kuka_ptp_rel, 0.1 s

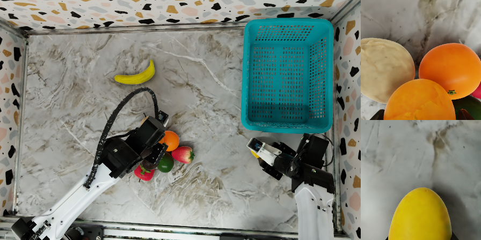R joints -21 101 57 -41 -25 -77, 314 -347 30, 23 36 -90, 84 -54 0, 43. L joints -41 124 104 -63 -2 -11, 343 14 79, 12 -7 -99, -50 -87 0, 69. Camera 361 -167 854, 7 12 -99, 1 -99 -12

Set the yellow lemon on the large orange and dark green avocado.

R: PTP_REL {A1 -0.15, A2 -0.17, A3 0.42, A4 -0.46, A5 -0.39, A6 -0.12}
R: GRIP(34.8)
L: PTP_REL {A1 -0.02, A2 -0.16, A3 0.50, A4 -0.45, A5 0.00, A6 -0.04}
L: GRIP(70.5)
